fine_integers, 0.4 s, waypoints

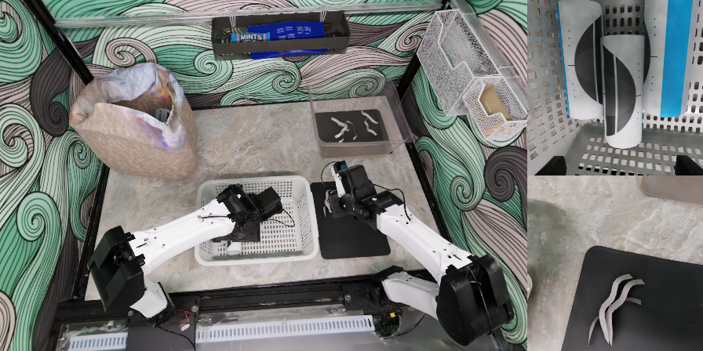R 270 -223 89, 48 9 -87, 19 -98 0, 31. L 179 91 126, 19 18 -97, -1 -98 -18, 77. Camera -88 15 919, 49 -2 -87, -7 -100 -2
26952,-22315,8937,-29835,-2886,-7732,3102,17934,9126,12587,-29440,364,-2784,7736

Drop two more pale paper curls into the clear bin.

27840,-21648,3627,-29522,-3019,-8282,2620,18479,8885,5699,-29742,158,-3215,7788
